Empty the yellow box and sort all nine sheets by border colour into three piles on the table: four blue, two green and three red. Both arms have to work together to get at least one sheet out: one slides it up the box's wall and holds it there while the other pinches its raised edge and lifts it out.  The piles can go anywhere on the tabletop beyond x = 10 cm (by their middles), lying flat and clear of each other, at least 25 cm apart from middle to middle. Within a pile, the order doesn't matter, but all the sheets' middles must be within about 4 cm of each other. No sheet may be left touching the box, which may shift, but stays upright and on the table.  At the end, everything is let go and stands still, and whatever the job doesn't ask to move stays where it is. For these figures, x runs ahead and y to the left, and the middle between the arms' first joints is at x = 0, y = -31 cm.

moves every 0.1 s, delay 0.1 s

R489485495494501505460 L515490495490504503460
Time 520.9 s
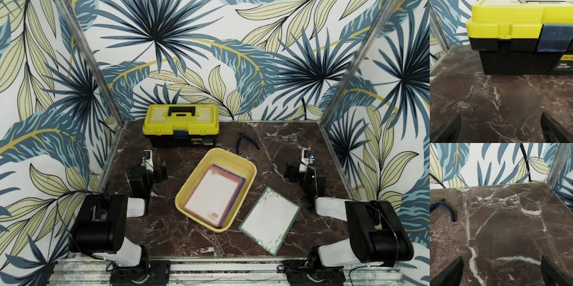C552 R591693380508540592600502490087 L435694381499535594600501501087

R478470490488501509460 L529481490480508505460
R467455486484502513479 L544477485473511507460
R466454482480504514500 L547487479467511509460
R462482470472506514500 L547520468458510512462
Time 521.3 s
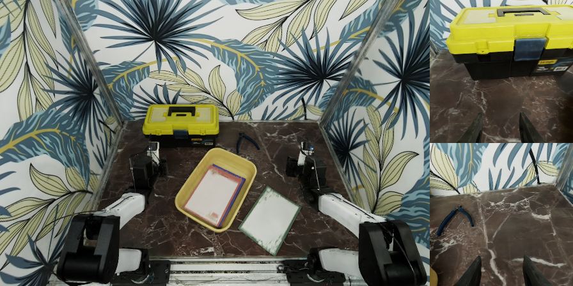C552 R582679380501543590599511494047 L447682381507543590600503490028

R458506460467506514500 L544538460453509514483
R452519453466507513500 L542538458454508515500
R450517453468508513500 L540530460456508514500
R448514456471509512500 L540522461459507514500
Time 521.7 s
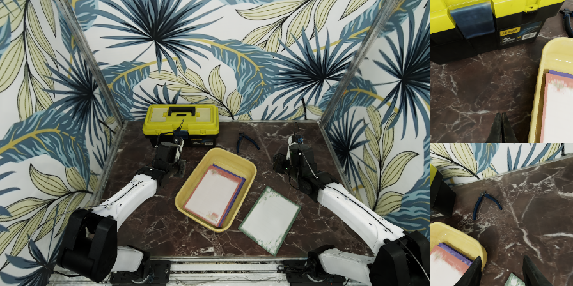C552 R563674371490563577596525492047 L466686374513575565596507473000

R447511458473510512500 L540517461460507514500
R448509459474511511500 L532521462461508514500
R448506461475511512500 L524526464461508514500
R447504462476511512500 L510534467461508513500
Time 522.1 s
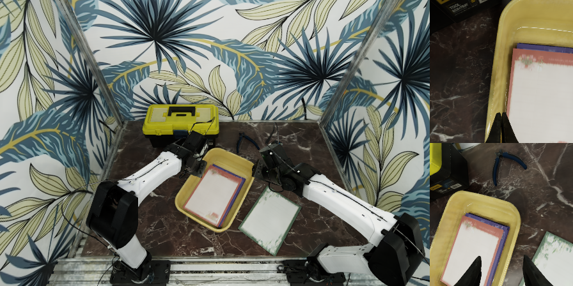C552 R541676359481579559592535483047 L484691368509593534591506459000

R444503462475510512500 L502538471463509512500
R445504464475509513500 L493535476473506509500
R448506467475508513500 L490530480483505505500
R462513475475507513500 L484518486490503503500
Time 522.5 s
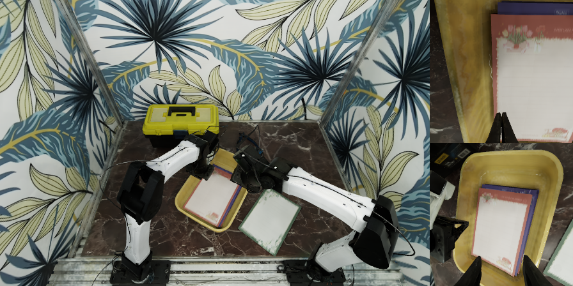C552 R520677349471586541586543470047 L487703363500600505587502452000

R471518483476506513500 L480513492494502501500
R484514490482505509500 L477508497496501501500
R492506496489504506500 L475505498497501501500
R496499499495502503500 L474500500
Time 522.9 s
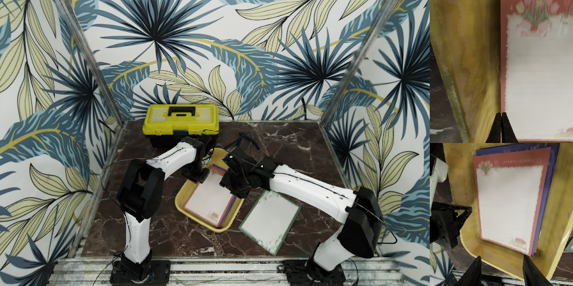C552 R511682344463590524579544458047 L481708361498600499587501451000

R498497501498502502500 L472497500
R500497502 L469495501
R500497503 L466493501
R501498503 L464493501
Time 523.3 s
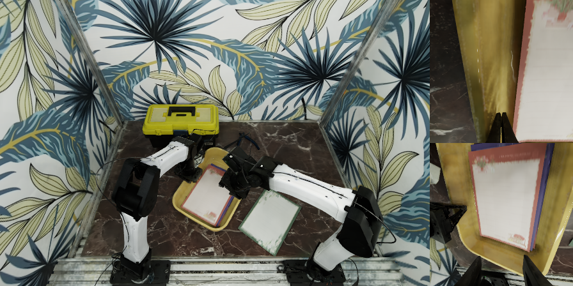C552 R510682343461590522578545455047 L473709363499600498587500451000

R501498502 L463494501
L464495501
R501502499 L463495501
R502502499 L463495500
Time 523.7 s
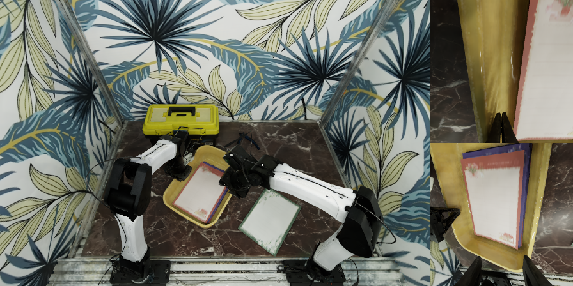C552 R510681344460589523577546455047 L463709365500600498588499452000

R502502499 L463494500
R502501499 L467494499500503501500
R501501499 L471494499500503501500
L482493497499503501500
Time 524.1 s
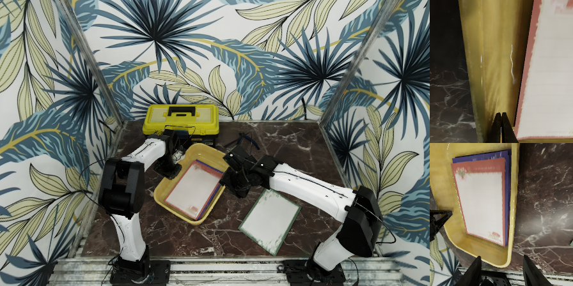C552 R510682344461589522577545455047 L452709367501600498588499452000

L492493495
L504493494
L511492493
L516492492
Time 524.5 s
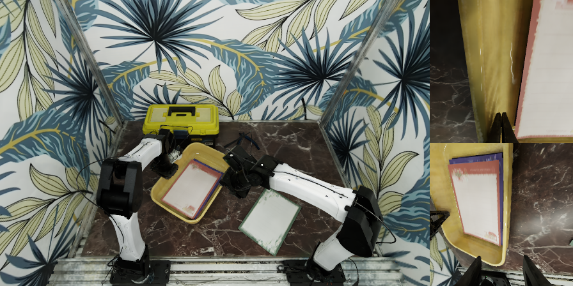C552 R510682344461589522577545454047 L450709367500600498587499451000

L521491492
L521491492
L520490493
L512490494
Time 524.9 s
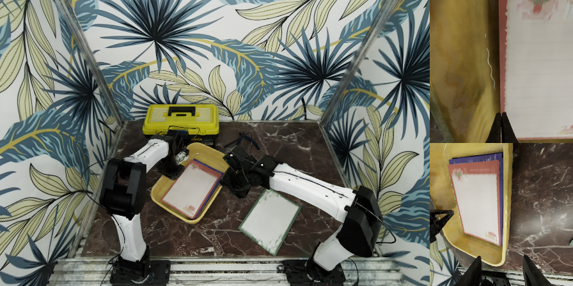C552 R510682344461589522577545454047 L457709366500600498586499448000

L505490496
L499491497
L498491497
L498492497
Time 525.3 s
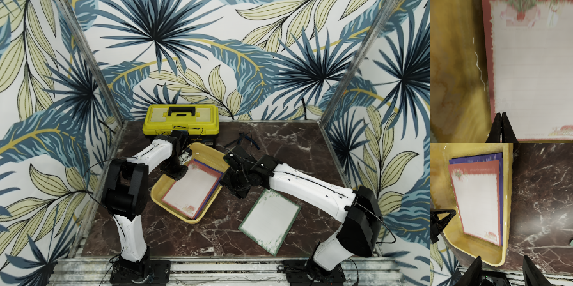C552 R510682344461589522577545454047 L460708366500600498586499449000

L498492497
L498492497
L498494498
L499495498
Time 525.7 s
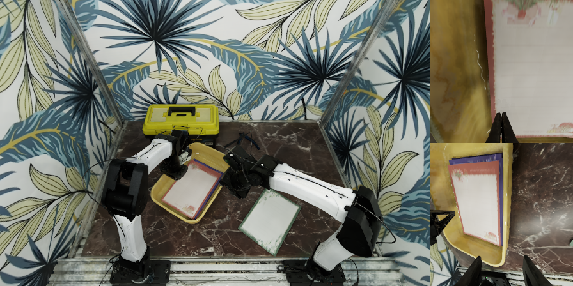C552 R510682344461590522577545454047 L460707365500600497587499450000

L499497499
L500499500
hold
hold
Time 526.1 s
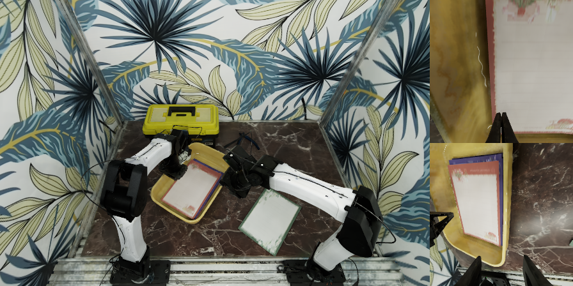C552 R511682344461590522577545454047 L460706365499600498587499450000

hold
L502503502
L505505503
L504504503
L506506503
L507509503500501500500
L506509502
L507511503
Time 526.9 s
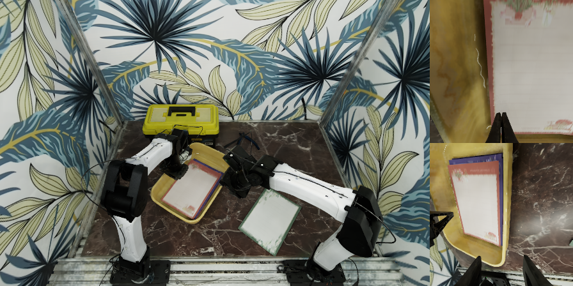C552 R511682344461590522577545454047 L461706365500600498587500450000

L507513504499501501500
L506513503
L507515504
L507516503498501501500
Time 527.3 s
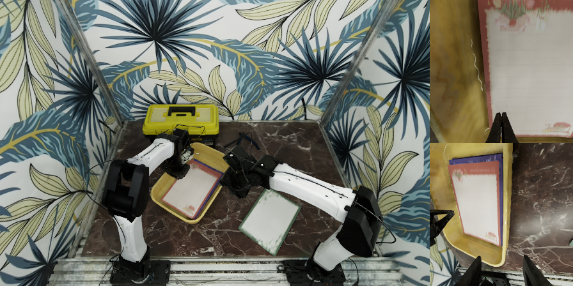C552 R511682344461590522577545454047 L462706366500600499586500449000

L506515503
L504517502
L502518502
L502519501
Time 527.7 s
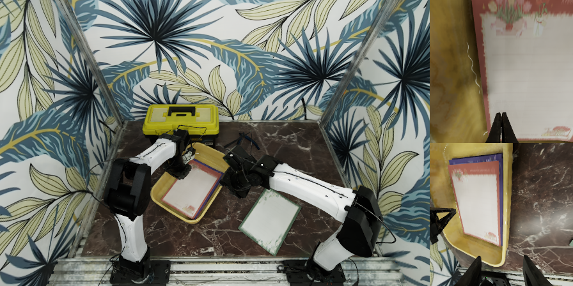C552 R511682344461590522577545454047 L463707366499600500586500449000

L501521500
L501523498497501500500
L500524496496501501500
L500525495496501501500
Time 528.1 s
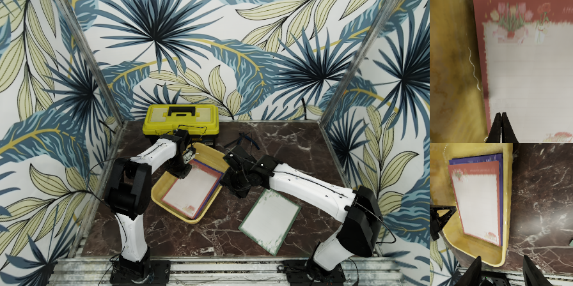C552 R511682344461590522577545454047 L464708368500600501586501449000

L500526495496501501500
L500525495496501501500
L500525495496501501500
L499525495496501501500
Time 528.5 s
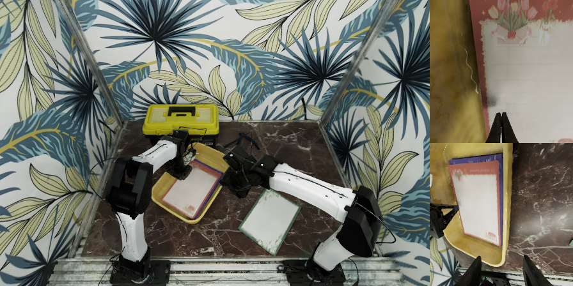C552 R511682344461590522577545454047 L464711368500600501586501449000

L499525494496501501500
L500525494496501501500
L499525495496501501500
L499524495496501501500
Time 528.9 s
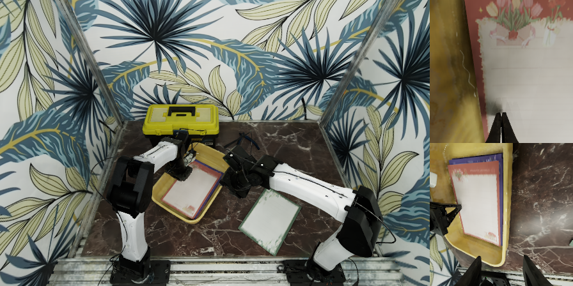C552 R511682344461590522577545454047 L464713368500600501586501449000

L499525494496501501500
L499526494496501501500
L499525494496501501500
L499525494496501501500
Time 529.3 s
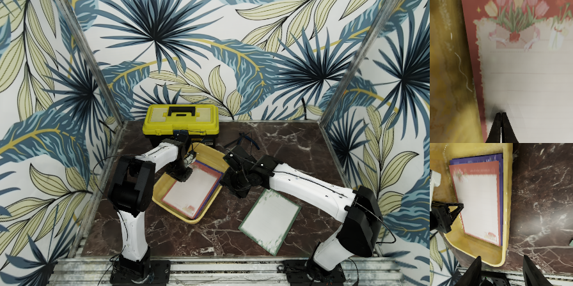C552 R511682344461590522577545454047 L464715368500600501586501449000

L499528493496501501500
L498529492495501501500
L500500500500500500500
hold
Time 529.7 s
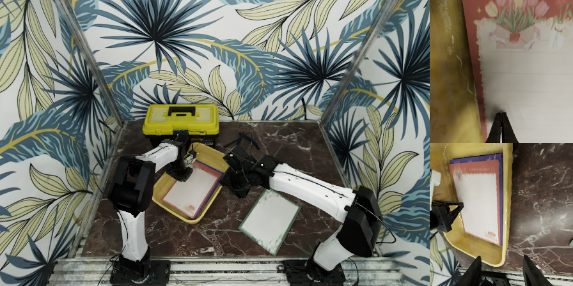C552 R511682344461590522577545454047 L464716368500600502586501449000

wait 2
L500503500
L500504500
L500504499
L500504499
L500504499
L500504499
L500504499
L500504499
L500504499
L500504499
L500504499
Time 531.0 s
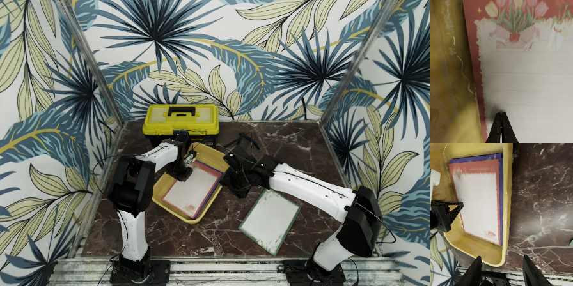C552 R511682344461590522577545454047 L464715369500600502586501449000

L500504498
L499504498
R519508495497500496460 L499503498
R538516490495500492460 L499503498
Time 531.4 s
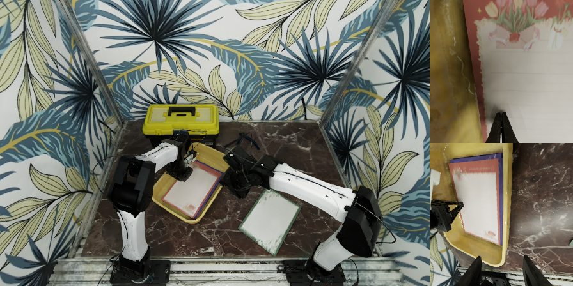C552 R511682344461590522577544454036 L464716369500600503586501449000

R556522484493500488474 L500503498
R564520479493499487495 L500503498
R563515478493498488500 L499503498
R562516478493497488500 L499502498
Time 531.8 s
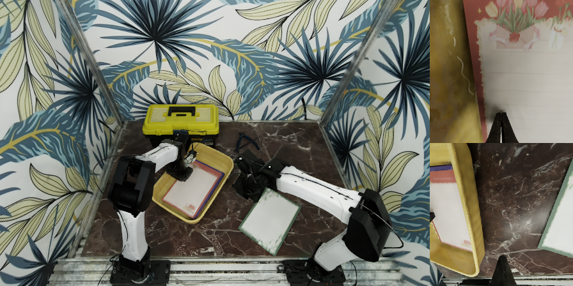C552 R526690340473595516580532449000 L464716369500600503586501449000

R563518478493497487500 L499502498
R563520477492497486500 L499502498
R563520477492497486500 L499502498
R563520477492497486500 L500502498
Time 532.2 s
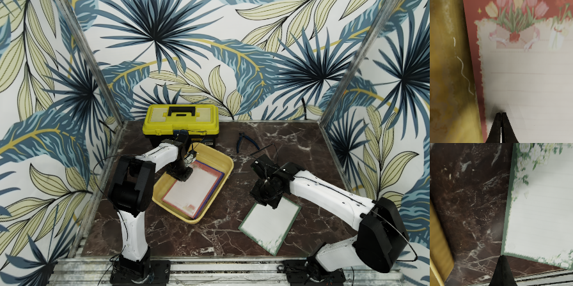C552 R545697335485598509582518446000 L464716369500600503586501449000

R556522478493496487500 L499503498
R549524480494496488500 L500502498
R533529485496496492500 L500502498
R521533491498496495500 L500502498
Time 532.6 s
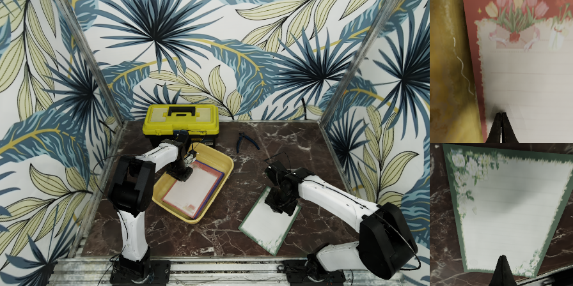C552 R562706329497600501583503445000 L464716369500600503586501449000

R509530497501496498500 L500502498
R504526501501497499500 L500502498
R501520503 L500502498
R501517503 L499502498
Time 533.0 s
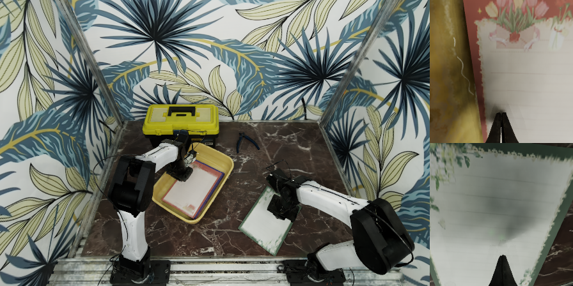C552 R565715327500600499585499447000 L464716369500600503586501449000

R502515501 L499502498
R503514499 L500502498
R506510499 L500502498
R509508499 L499502498
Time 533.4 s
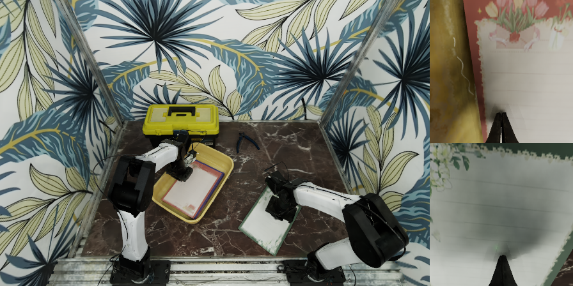C552 R564719328499600500585501447000 L464716369500600503586501449000

R517506501 L500502498
R524506500 L499502498
R530506500 L500502498
R532507497498498498500 L499502498
